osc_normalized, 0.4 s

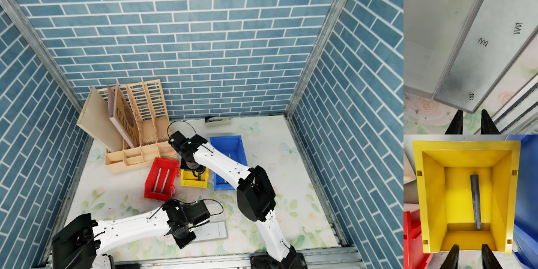R 371 -17 107, 27 -4 -96, -17 -99 -1, 24. L 112 39 54, 1 -1 -100, -86 -51 0, 18. Camera -61 -36 888, 62 -2 -79, -6 -100 -2

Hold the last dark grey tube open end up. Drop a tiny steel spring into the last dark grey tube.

[-0.003, 0.002, -0.006, 0.000, 0.000, 0.000, 0.46, 0.000, 0.000, 0.000, 0.000, 0.000, 0.000, 0.58]
